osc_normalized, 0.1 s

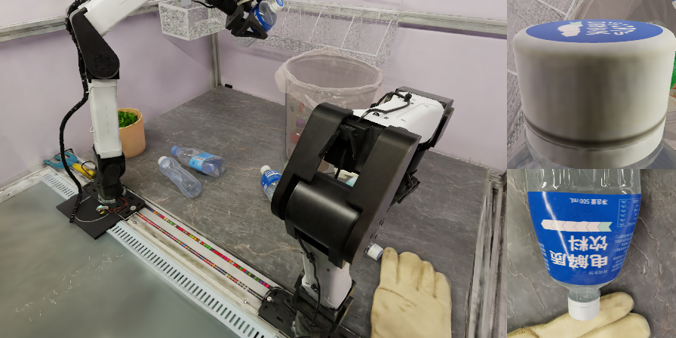R 222 -318 133, 10 6 -99, 96 -25 8, 91. L 424 98 394, 67 -50 -54, -74 -40 -54, 61. Camera -255 -355 577, 63 45 -63, 58 -82 0

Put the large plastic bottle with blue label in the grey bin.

[0.000, 0.000, 0.000, 0.000, 0.000, 0.000, -0.99, 0.003, 0.000, -0.002, 0.000, 0.000, 0.000, 0.54]
